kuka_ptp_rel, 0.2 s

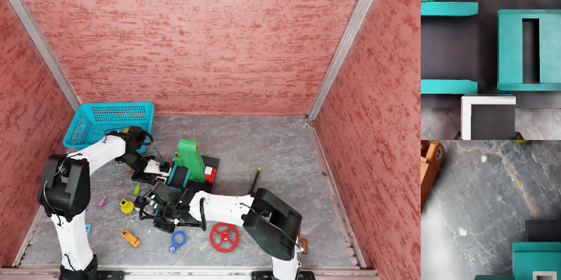R joints 63 106 70 -23 -8 -11, 183 102 66, 11 49 -86, 97 -23 -1, 22. L joints -13 115 84 -57 29 89, 344 136 58, -10 -47 -88, -97 23 -1, 33. Camera -123 -66 882, 63 -1 -78, 0 -100 1

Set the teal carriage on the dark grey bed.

R: GRIP(0.0)
L: PTP_REL {A1 -0.11, A2 -0.11, A3 -0.08, A4 0.12, A5 -0.23, A6 0.02}
L: GRIP(27.9)
